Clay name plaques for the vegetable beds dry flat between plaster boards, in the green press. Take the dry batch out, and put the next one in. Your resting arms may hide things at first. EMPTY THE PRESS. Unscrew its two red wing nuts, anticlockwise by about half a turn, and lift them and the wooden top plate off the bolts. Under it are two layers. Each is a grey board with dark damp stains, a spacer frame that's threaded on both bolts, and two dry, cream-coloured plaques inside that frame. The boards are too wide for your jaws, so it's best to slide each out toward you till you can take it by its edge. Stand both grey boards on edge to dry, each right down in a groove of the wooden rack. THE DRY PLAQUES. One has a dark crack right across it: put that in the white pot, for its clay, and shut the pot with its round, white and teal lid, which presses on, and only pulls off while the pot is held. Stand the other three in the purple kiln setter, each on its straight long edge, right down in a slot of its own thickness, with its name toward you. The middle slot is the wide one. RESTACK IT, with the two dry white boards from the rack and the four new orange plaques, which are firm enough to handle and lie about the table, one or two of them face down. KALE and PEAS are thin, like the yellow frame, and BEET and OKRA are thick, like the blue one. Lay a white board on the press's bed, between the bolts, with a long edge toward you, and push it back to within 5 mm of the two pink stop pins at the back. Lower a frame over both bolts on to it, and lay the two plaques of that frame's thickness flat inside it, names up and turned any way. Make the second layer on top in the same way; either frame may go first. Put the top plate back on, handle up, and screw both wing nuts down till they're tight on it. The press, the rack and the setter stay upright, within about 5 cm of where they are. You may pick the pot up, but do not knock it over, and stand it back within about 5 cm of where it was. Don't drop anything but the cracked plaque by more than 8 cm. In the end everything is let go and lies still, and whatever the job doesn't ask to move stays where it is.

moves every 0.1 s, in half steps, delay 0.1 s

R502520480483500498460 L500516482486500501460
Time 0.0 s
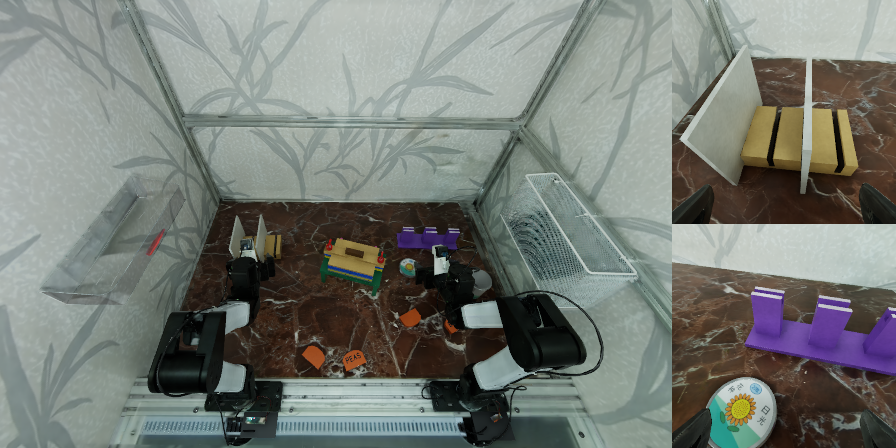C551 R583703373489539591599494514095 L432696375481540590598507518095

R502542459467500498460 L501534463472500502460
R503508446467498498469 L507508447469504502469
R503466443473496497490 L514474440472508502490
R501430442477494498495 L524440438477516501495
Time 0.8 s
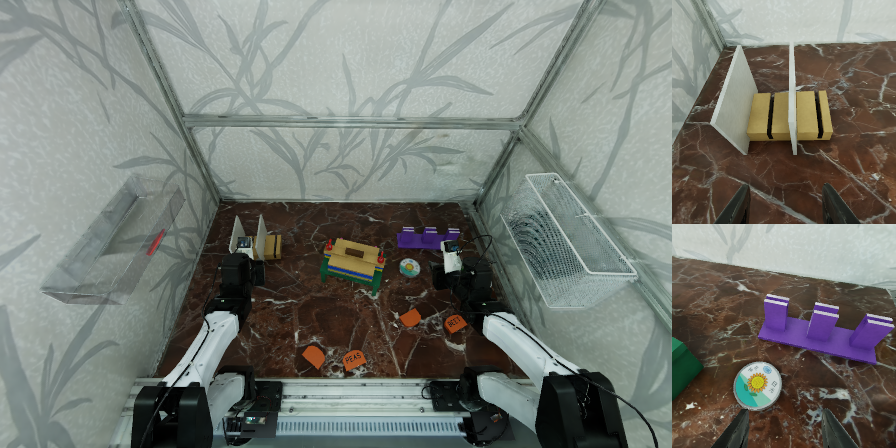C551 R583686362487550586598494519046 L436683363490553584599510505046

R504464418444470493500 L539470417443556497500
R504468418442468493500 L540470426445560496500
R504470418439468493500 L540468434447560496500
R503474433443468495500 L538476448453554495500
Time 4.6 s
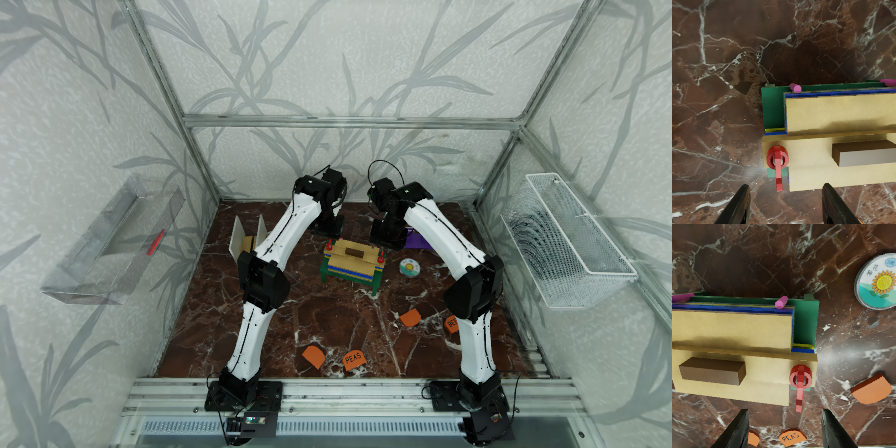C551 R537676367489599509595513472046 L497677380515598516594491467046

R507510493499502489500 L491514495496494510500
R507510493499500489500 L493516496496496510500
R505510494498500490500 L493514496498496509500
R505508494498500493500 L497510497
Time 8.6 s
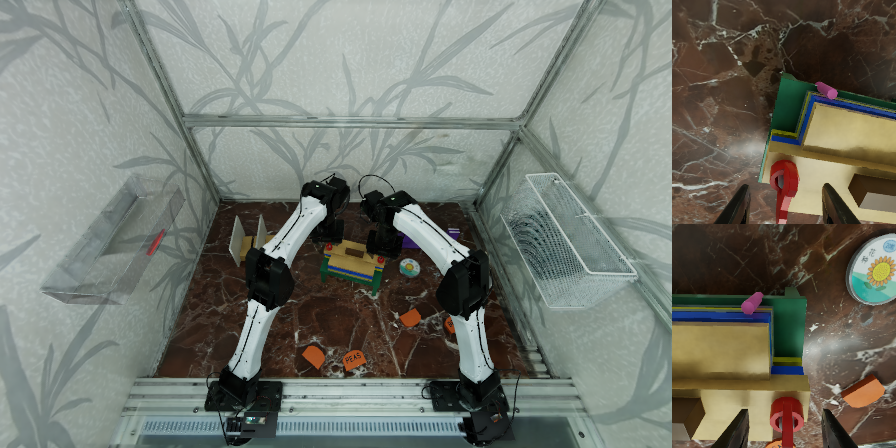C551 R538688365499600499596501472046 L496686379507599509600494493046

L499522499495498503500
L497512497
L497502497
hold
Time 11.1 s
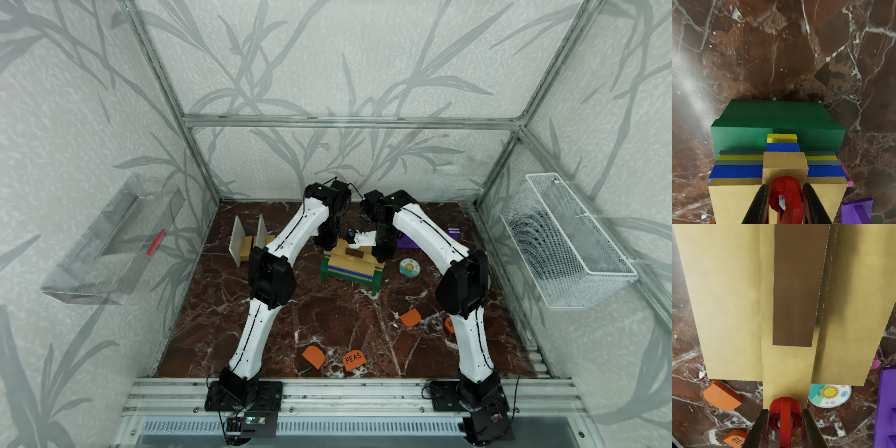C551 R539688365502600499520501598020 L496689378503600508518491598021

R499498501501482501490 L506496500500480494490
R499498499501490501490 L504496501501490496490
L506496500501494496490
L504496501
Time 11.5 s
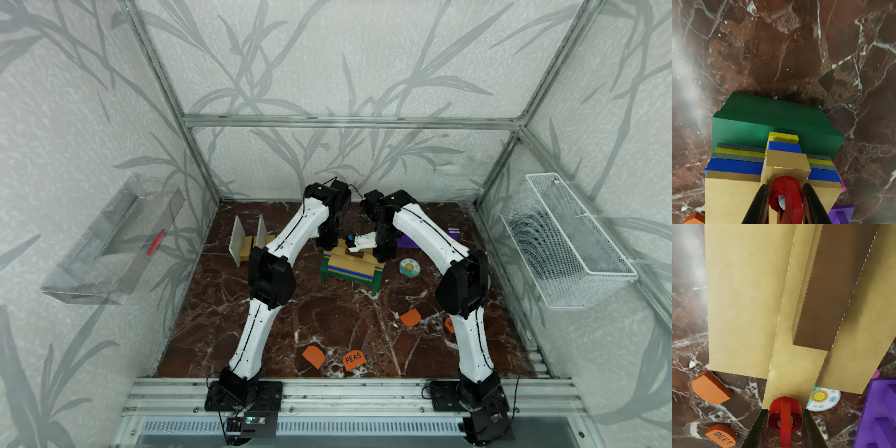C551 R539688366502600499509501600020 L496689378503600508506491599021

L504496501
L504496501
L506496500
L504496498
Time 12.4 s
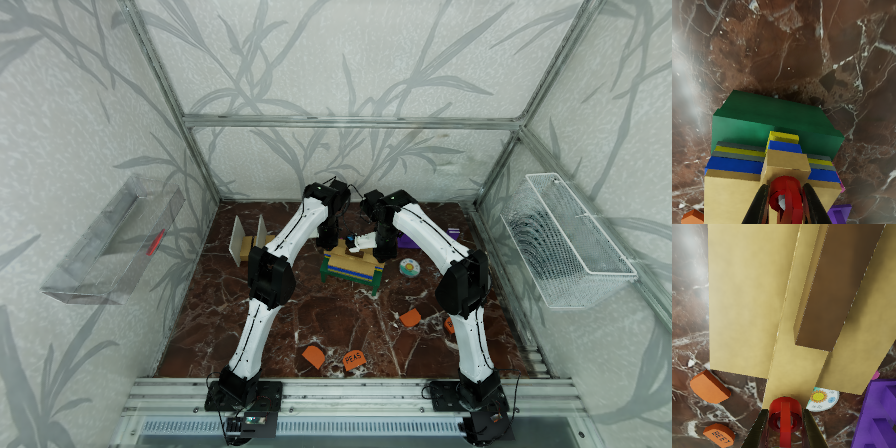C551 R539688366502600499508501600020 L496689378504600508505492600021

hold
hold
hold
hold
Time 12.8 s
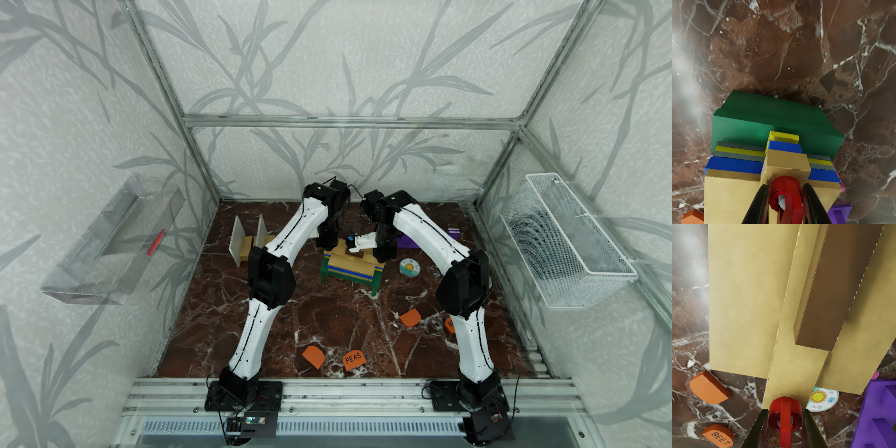C551 R539688366502600500508500600020 L496689378504600508505492600021

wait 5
R500498500500502500526 L501498501500500500525
R500498500500502500526 L501498501500500500525
R500498500500500500522 L501498501500500500522
L491512495496500507500
L488518492495500509500
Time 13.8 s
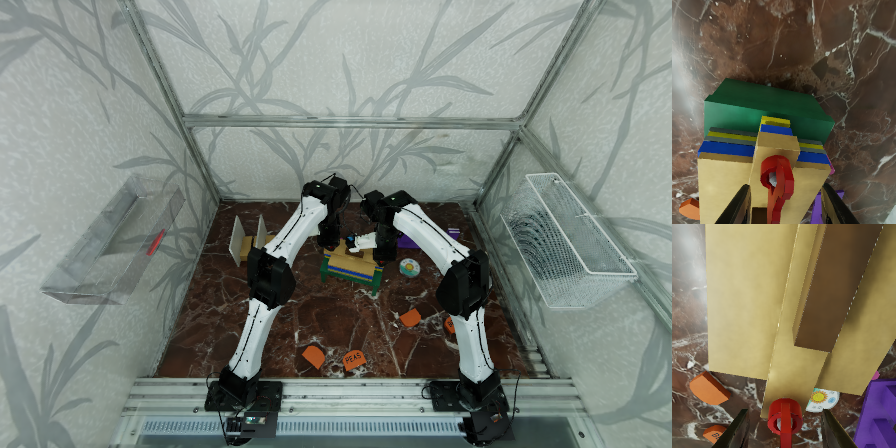C551 R539688366502600500509500600045 L498687380509599511504489599045

L488516492495500509500
R500496500500542500500 L488516492499542513500
R500496500500586500500 L490514493502586515500
R500496500499622501500 L493510496504622517500
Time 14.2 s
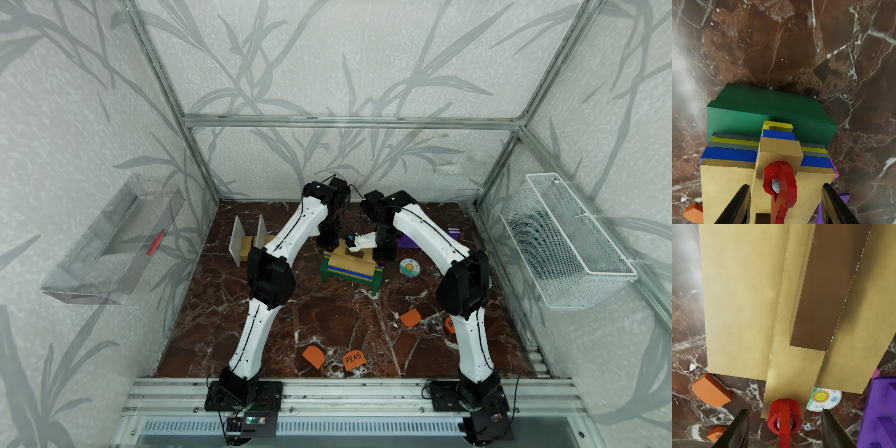C551 R539688365502600499517500599045 L497688379507599509512490599045

R501496501499640501500 L496502499508640515500
R501496501499648501500 L497502500509648516500
R500496500499652501500 L497504503509654516500
R499496501500654500500 L497504503509656516500
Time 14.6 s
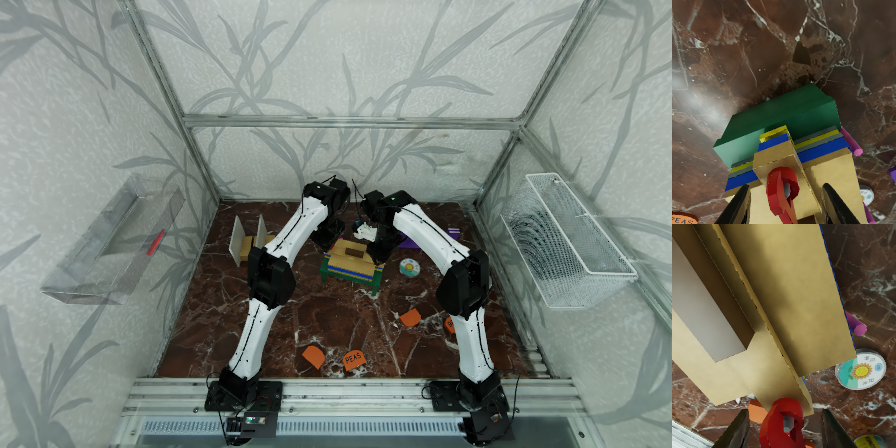C551 R539688365501600498572501569045 L497688379507599508568490572045

R500498503500656500500 L497504503509658516500
R500496503500658500500 L499504504511658515500
R502496504500658500500 L499504504511658515500
R502498504500658500500 L500504506511658515500
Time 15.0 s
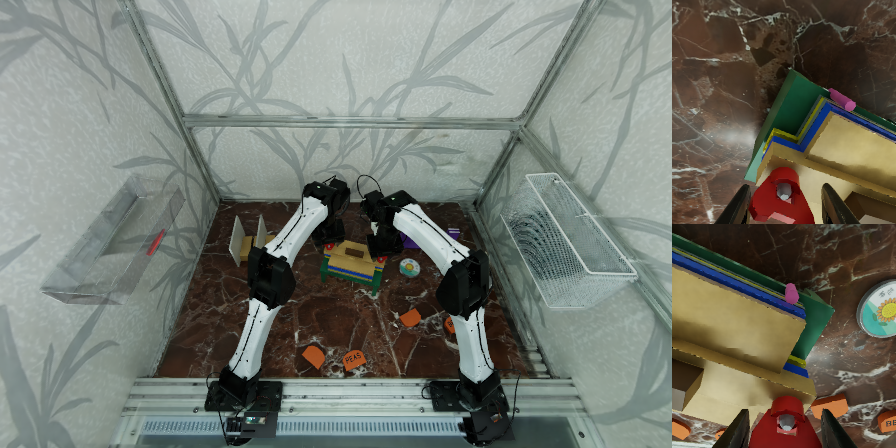C551 R538688365499600498600501503045 L496688378507600506600493507045

R503498505501658499500 L500504506511658515500
R503498505500658497500 L500504506511658515500
R503498505500658497500 L500504506509660514500
R505498507500658497500 L502504504509660514500
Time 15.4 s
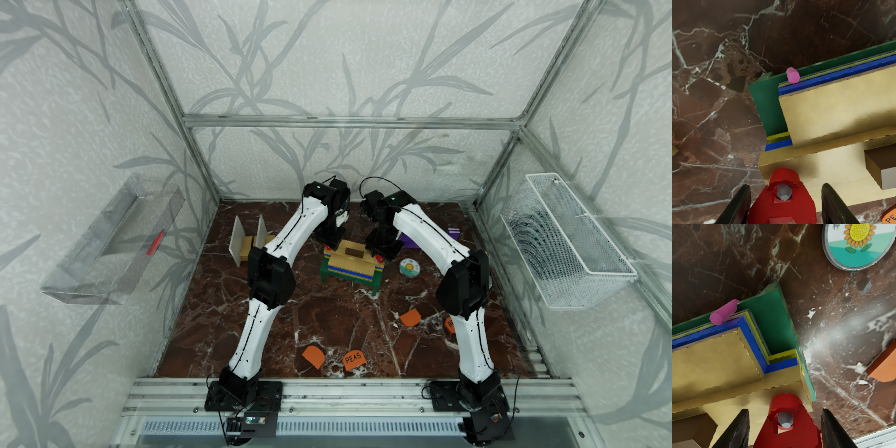C551 R537688365497600498575501434045 L496688379505600506578499438045

R504500504500658497500 L503504505511660512500
R504500504501614496500 L505504507509616508500
R506500505501572496500 L505504507506574505500
R506500505501536496500 L505504507504538501500
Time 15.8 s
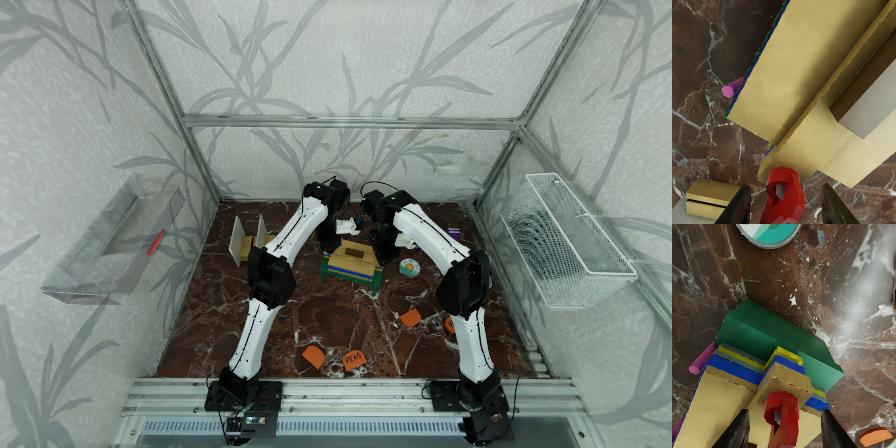C551 R537688365497600499519500402045 L496688378503600505524504403045

R507500507501518496500 L505502507503520500500
R506500505501510496500 L506502505501512499500
R506500505501506496500 L506502505503508497500
R504500504 L506502508
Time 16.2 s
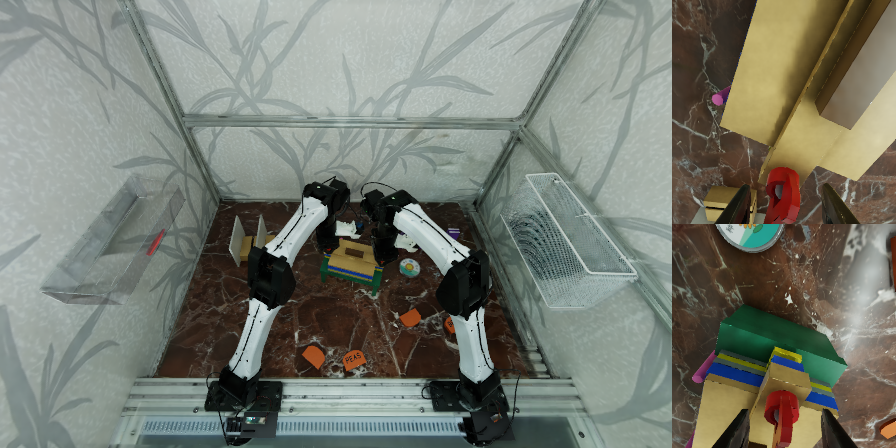C551 R537687365496600500508500400045 L496689378503600505512505401045

R506504503 L506502505
R507506501 L503500503
R508508500
R506504500
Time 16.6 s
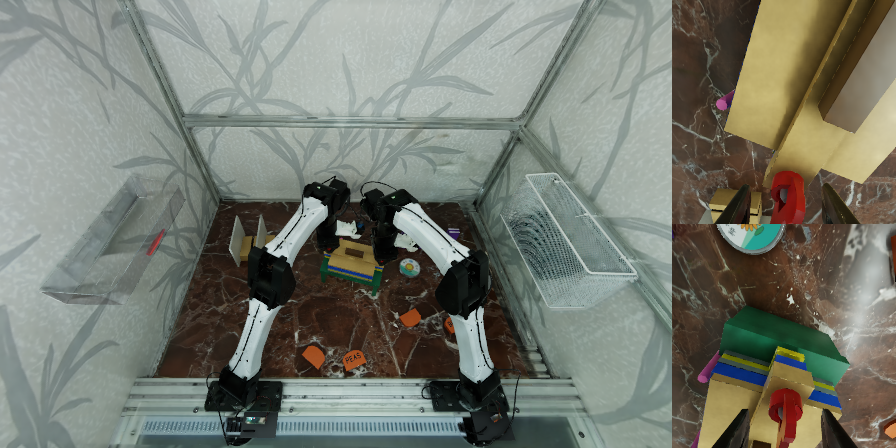C551 R537687366497600500506500400045 L496689379504600507510506401045

hold
hold
hold
hold
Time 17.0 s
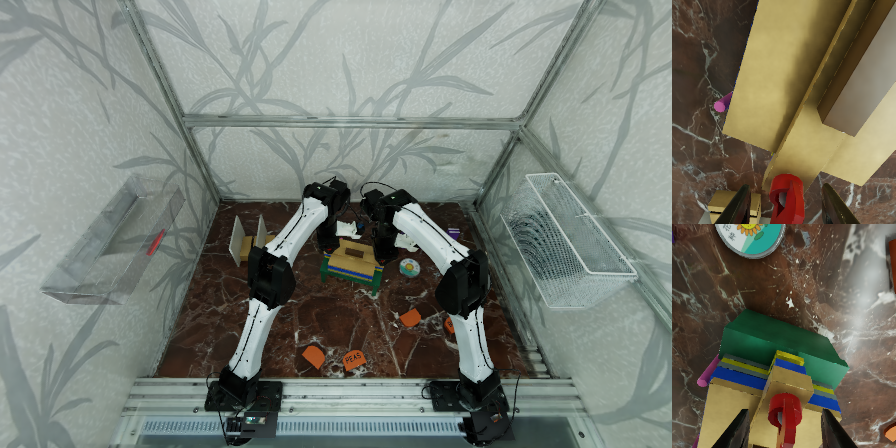C551 R538687366499600500506500400045 L496689379504600506510506401045

hold
hold
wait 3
R500502500500500500460 L500498500500498500460
R500502500500500500460 L500496500500498500460
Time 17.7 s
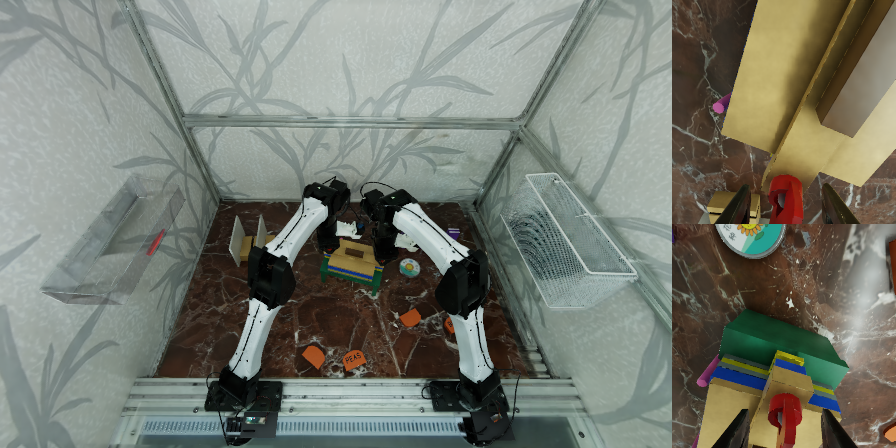C551 R538687366499600500507500400035 L497689379504600506510505401036

R500500500500500500474 L500496500500498500474
R500500500500500500479 L501498501501498501479
R500502500500500500479 L501496501501500501479
R499502499500500500479 L500496503501500501479
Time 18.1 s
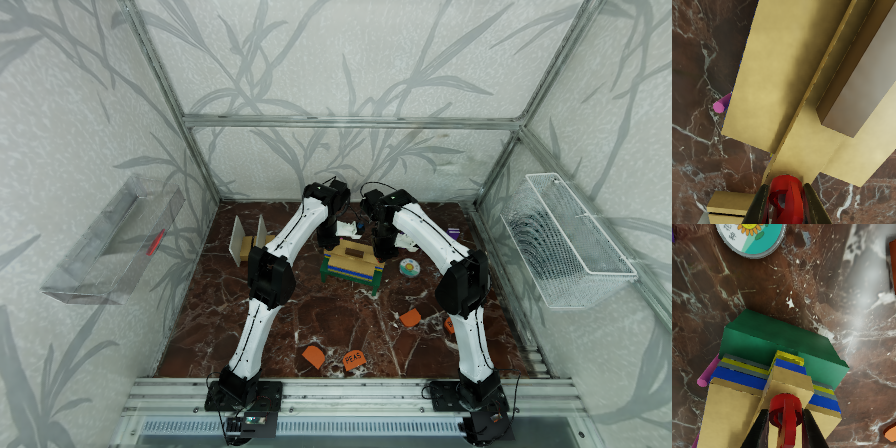C551 R538687366499600500507500400021 L497689379504600506510505401021

hold
hold
R500500500500466500490 L500496503500460497490
R500500500500430500490 L500496503498420493490
R500498500500402500490 L500496503495388490490
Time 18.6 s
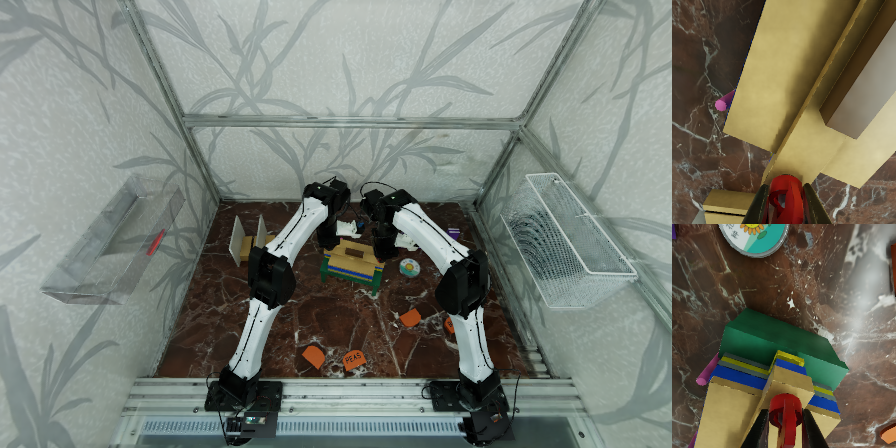C551 R538687366499600500513500401021 L496689379504600506518505402021

R500498500501388499490 L500496503495372488490
R500498500501380499490 L501494501494360486490
R500498500501376499490 L503496500495356485490
R500498500501374499490 L503496500493354483490
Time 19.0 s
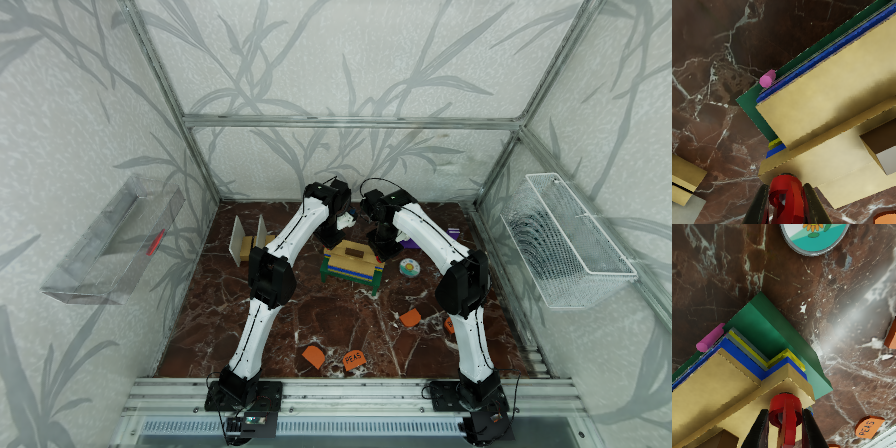C551 R538687365498600499560500420021 L496689379504600507569502428021

R499498501501374499490 L501496501493352483490
R499498501501372499490 L501496499492352485490
R499498501503372500490 L501496499493354483490
R499498501503372500490 L503494500493352483490
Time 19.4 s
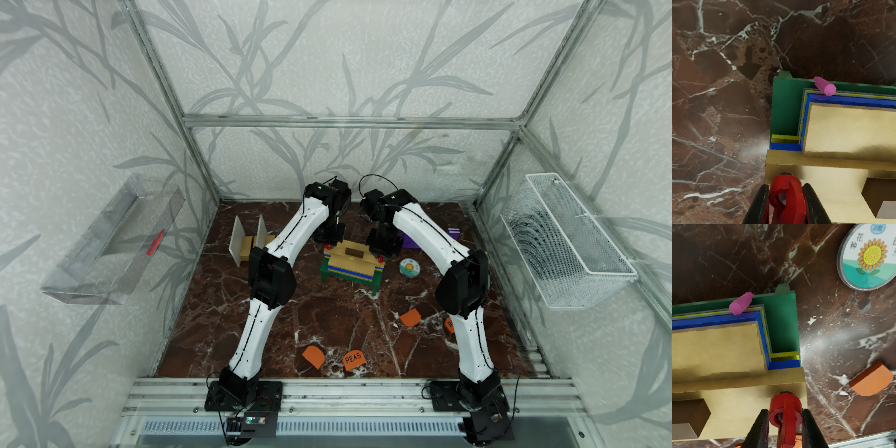C551 R538687365499600498594500467021 L496689379504600507599497487021

R497498503503372500490 L501494501493350483490
R497498503503406500490 L503496500495392488490
R497498503501442501490 L503496503498430490490
R497500503501470501490 L501496501500462494490
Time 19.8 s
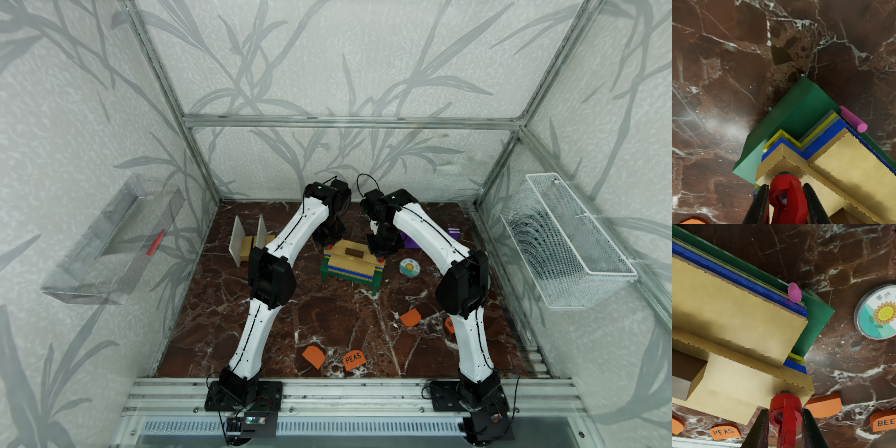C551 R538687365500600498598500520021 L496688379504600508588492547021

R497498503501484501490 L501496501501480496490
R497498503501490501490 L503498503501490496490
R496500502 L501498501501496496490
R496500502
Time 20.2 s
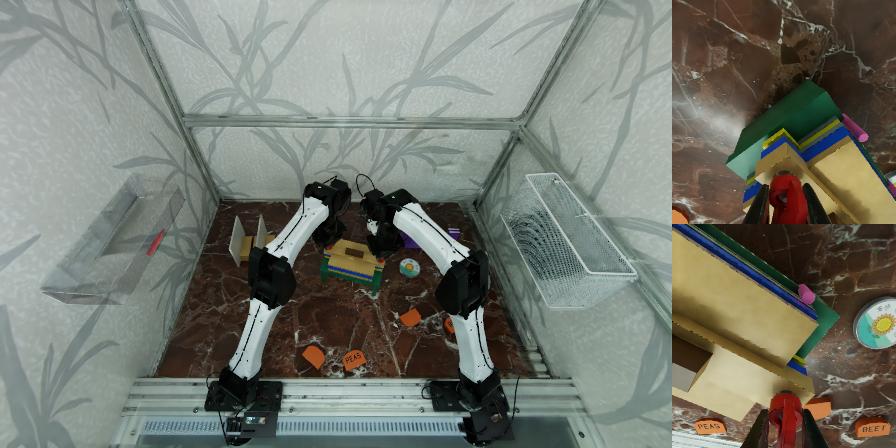C551 R539687365500600498596500528021 L496688379504600508582492557021

R497500503
R497500503
R496500502
R496494502 L501494501
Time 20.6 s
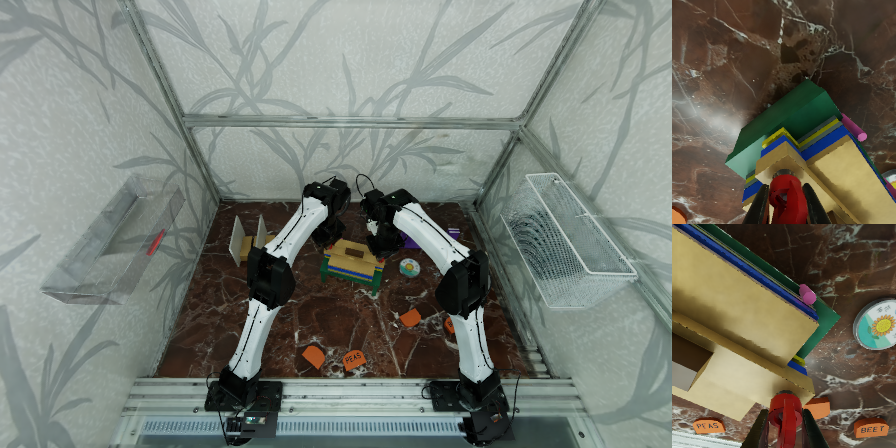C551 R539687365500600498596500529021 L496688379505599508581491558021

R497488503504500504490 L500488500503502500490
R497476503509500505490 L500476500505502497490
R497464503510500507490 L500468500508500497490
R497464503510500507490 L499472501507500498490
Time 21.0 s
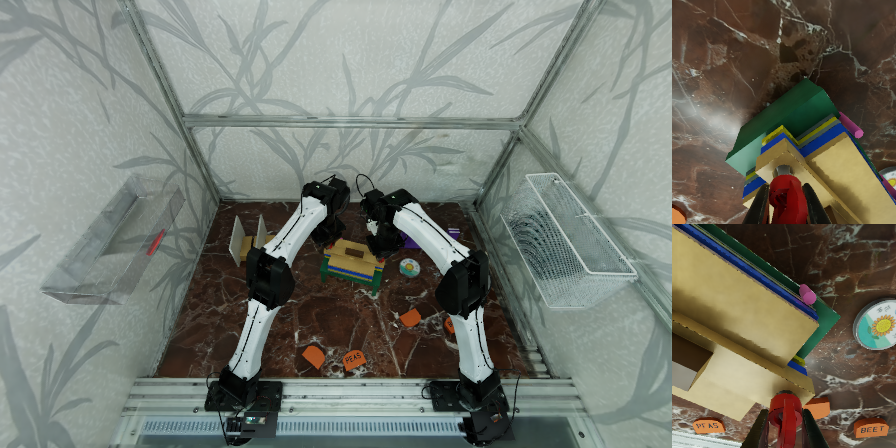C551 R539687365500600498596500529021 L496686378507599509581489558021

R496466502510500507490 L496484502
R496464502510500507490 L495498503
R497464503510500507490 L493504502
R497466503510500507490 L493504502
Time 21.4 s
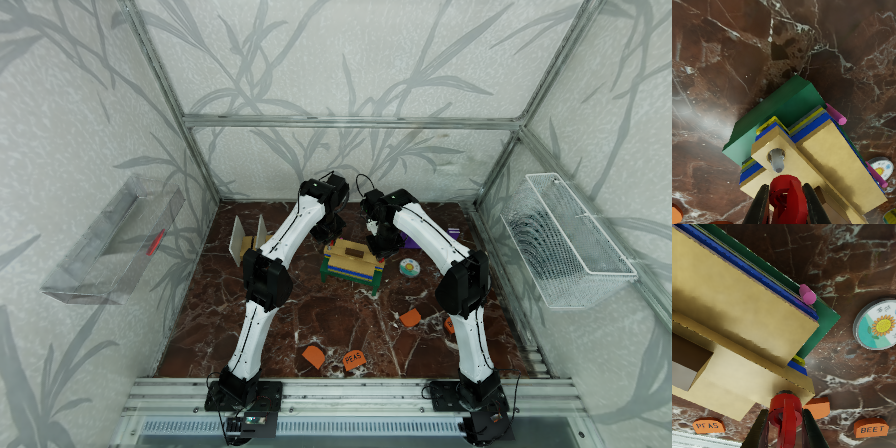C551 R539687365500600498596500529021 L497683379510599512580485557021

R497466503510500507490 L493506502
R495468503510500507490 L493506502
R495474503509500505490 L495506503
R496488504504500504490 L494510500
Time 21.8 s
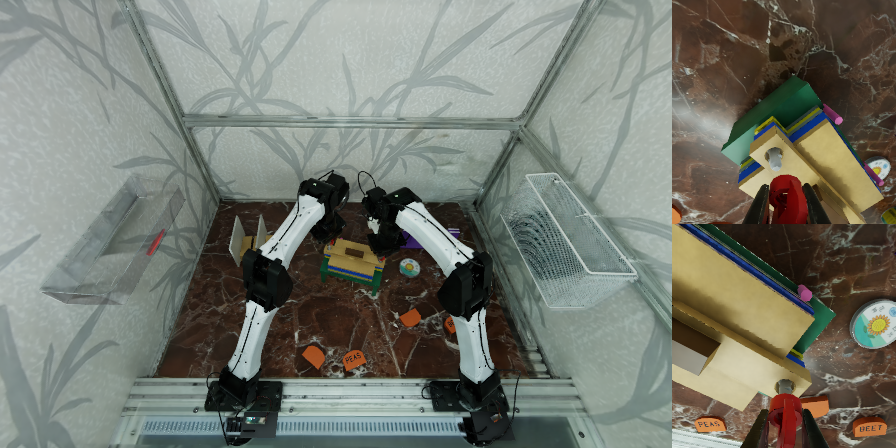C551 R539683365499600501596501529021 L497682379510599513580484557021

R496498504 L494510500
R496502504 L497514500
R495502503 L499514499
R496502504 L500512500
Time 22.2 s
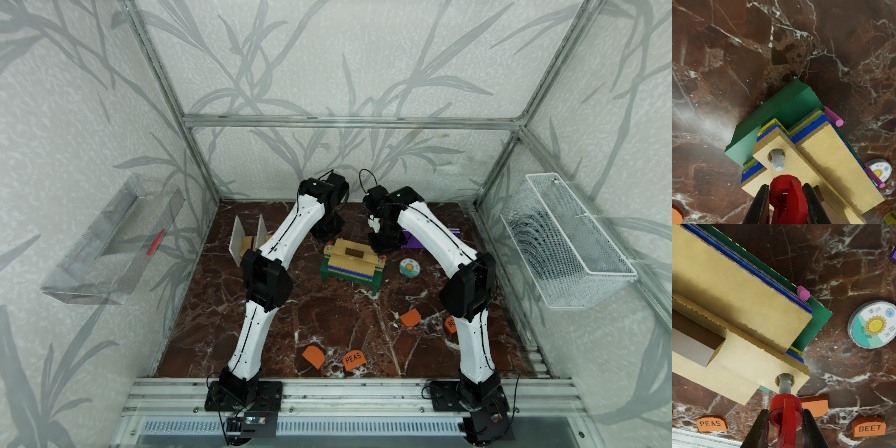C551 R539682365498600502596501529021 L496682379509599514580485557021

R496502502 L501512499
R496504502 L501510499
R497506500 L501504499
R500506500
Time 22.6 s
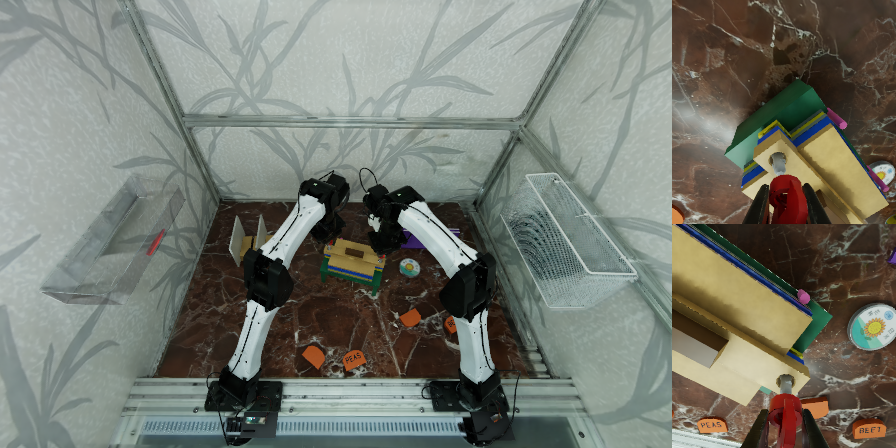C551 R538681365497600503596501529021 L496683379508599513581486558021

R500508500
R500508500
R500508500
R500508500
R500508500
R499506499
R500506500
R500504500
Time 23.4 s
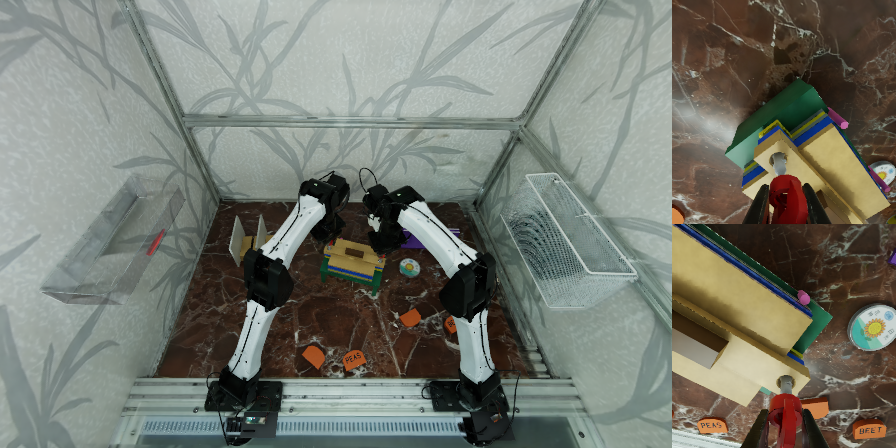C551 R538682365498600503596501529021 L496683379508599512581486558021

hold
hold
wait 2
R500488500504500501490 L501486501505506497490
R500478500506500503490 L501470501510510495490
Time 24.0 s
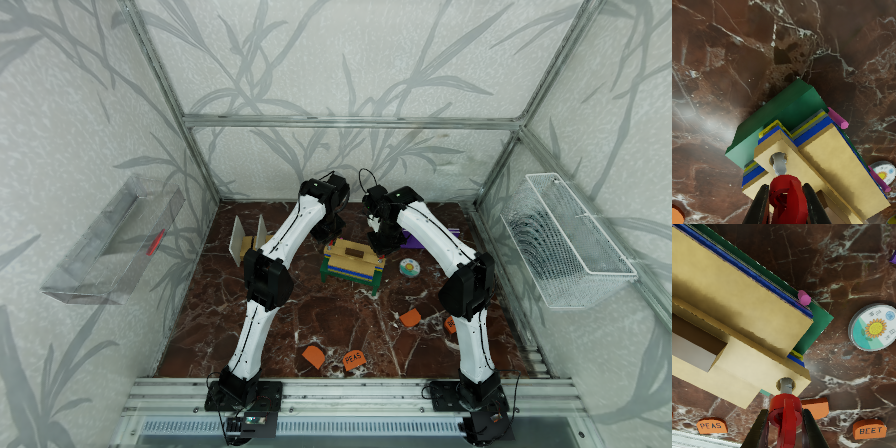C551 R538682365498600503596501529021 L496683379508599512581487558021

R505470497507500504490 L503436503519522493490
R510462495509500505490 L503398505531534490490
R527464494510500504490 L500378506538546491490
R544464493512500505490 L497366506542554492490
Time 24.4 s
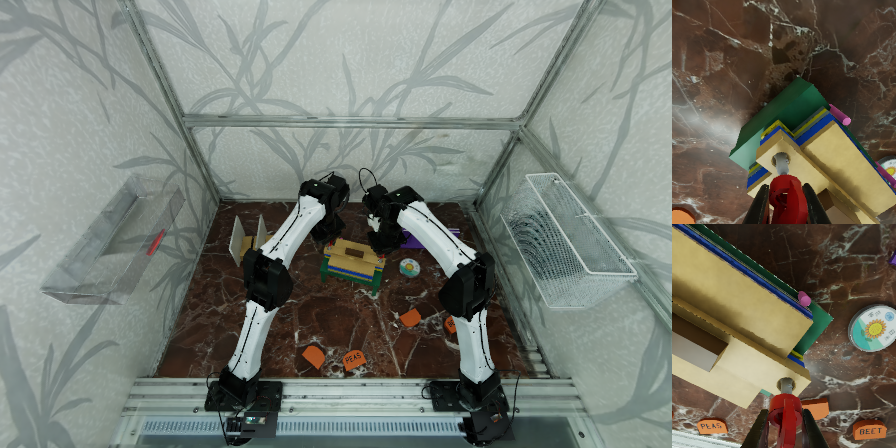C551 R538682366497600503596501529021 L496682379509599513586486550021

R577482492513502504490 L478386513537558498490
R600502496514504505490 L459414519531562504490
R617536489516506503490 L421454531521560513490
R620558486516506503490 L386480543514556518490
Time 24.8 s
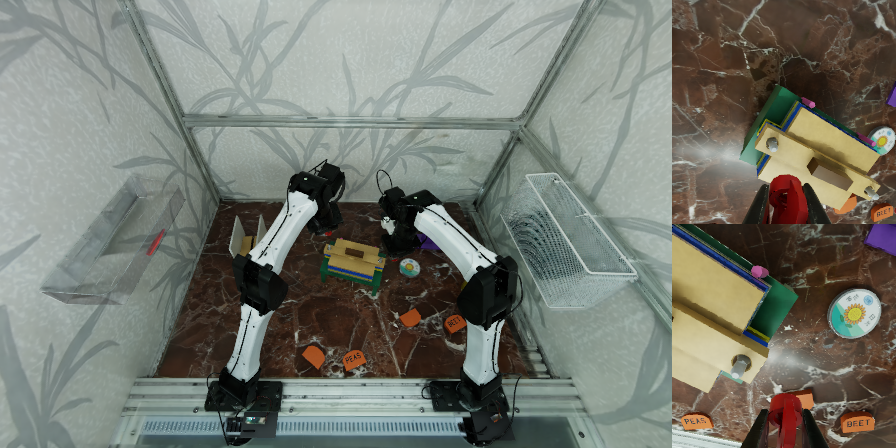C551 R551683362498600504596501526021 L494671381514596523595481523021

R611582484516506503490 L368506548507550519490
R600594490517506502490 L367528547500548518490
R585596493514506502490 L399550538494546516490
R572594495514506502490 L427572534489544515490
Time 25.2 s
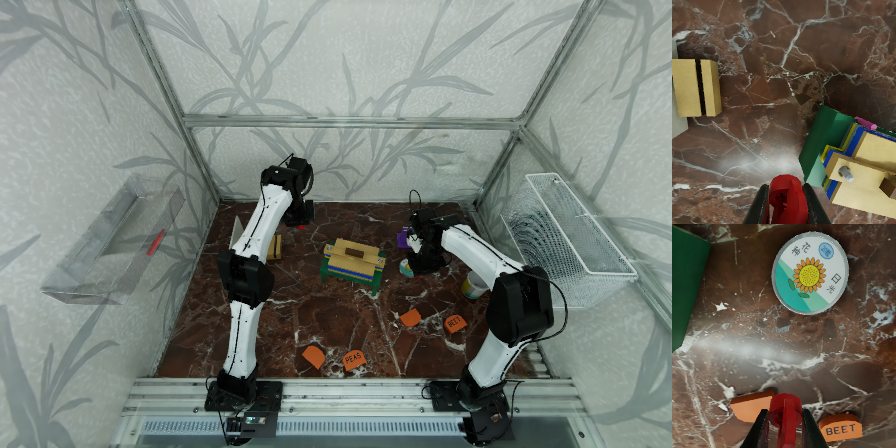C551 R571699355499600502598500519021 L472673389508597521599490504021

R551578500513504501490 L471596538491542510490
R534564501511504502490 L503606548499538507490
R516546509511500502490 L531606525504536504490
R507542507510500501490 L547602499507536501490
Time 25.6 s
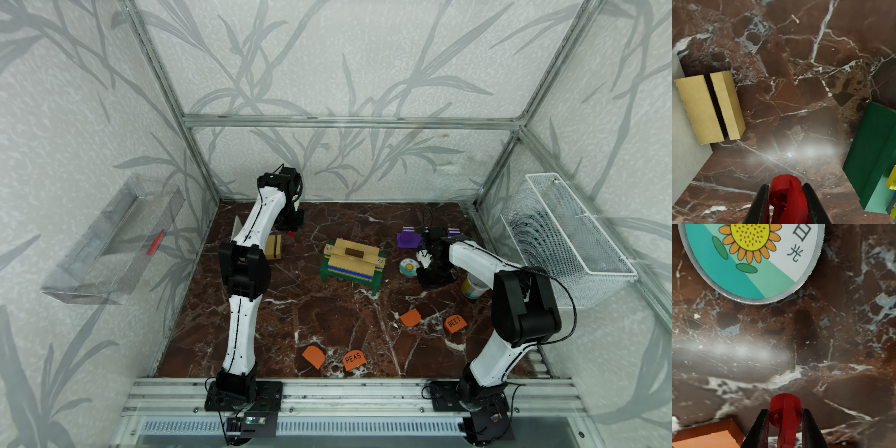C551 R579713352500600502599500515021 L465691392504599510599497488021

R504538501504498501490 L558592477508534500490
R502538491497498500490 L564560480517532496490
R504528490 L551528500522522493490
R504518490 L538516515522516493490
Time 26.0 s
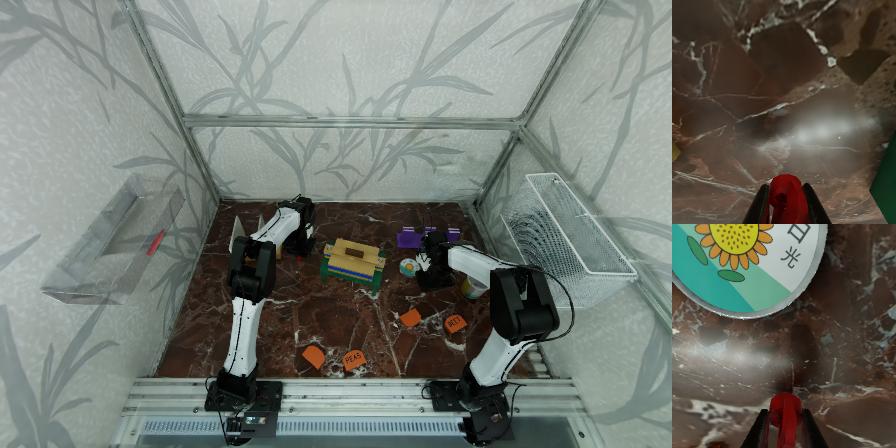C551 R580718353500600504599500515021 L472715382502600498596498472021

R504510490 L521508524521508495490
R504508490 L510506522518504495490
R504508490 L502504518514502496490
R504506490 L499500516511502497490
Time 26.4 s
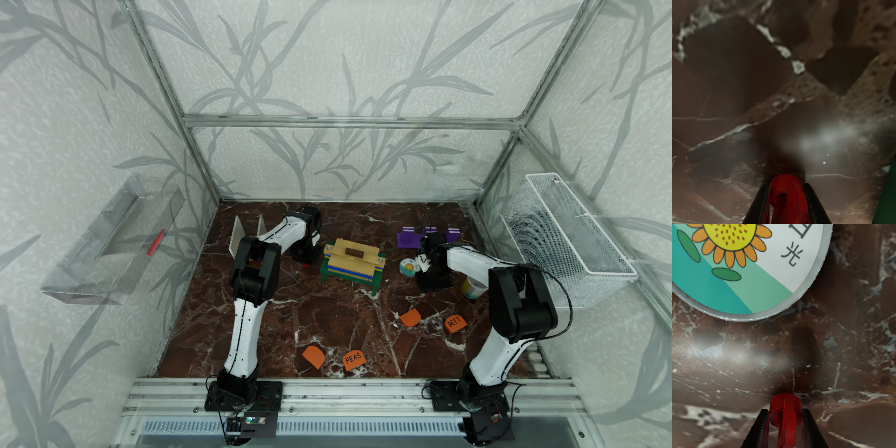C551 R580720353500600503599500516021 L476722381503600502595498468021

R504504493 L499496513508502497490
R504504493 L501496514507502498490
R504504493 L502496513507502498490
R503504494 L501496514507502498490
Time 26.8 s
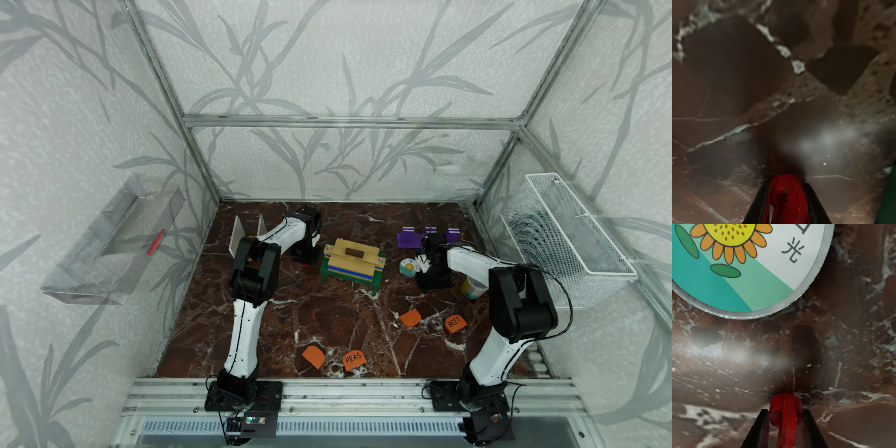C551 R580720352499600503599500516021 L476722381503600503595498467021

R504504493 L499496513507502498490
R504504493 L499496513507502498490
R503504494 L502496513507502498490
R503504494 L501496511505502497490
R503504494 L501496511505502497490
R503504494 L502496510
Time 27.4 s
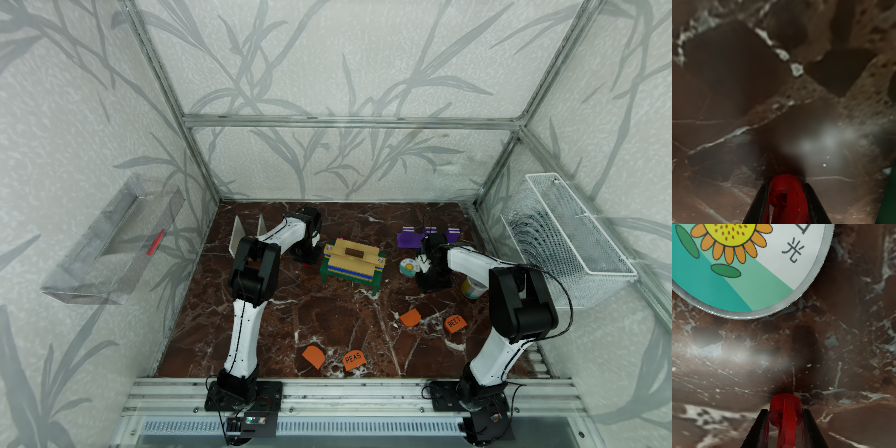C551 R580720352499600503599500516021 L476722381503600503594498466021

R503502494 L499496510
R504500487496502499521 L497494503501500499522
R505498480493502499521 L496490496499500501522
R506482476491500498519 L495474493497500500519
